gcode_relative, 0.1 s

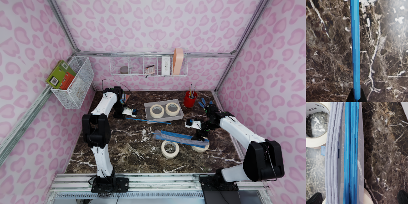R 271 -195 116, 10 48 -87, 98 -19 1, 89. L 375 260 124, -4 -15 -99, -99 15 2, 3. Camera -104 70 871, 64 -1 -77, -1 -100 0

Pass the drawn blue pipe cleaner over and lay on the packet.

T1 G91 G1 X3.4 Y-0.5 Z0.5 A0.0 B0.0 C0.0 S89.5
T2 G91 G1 X-1.6 Y-8.1 Z0.2 A0.0 B0.0 C-0.2 S0.0
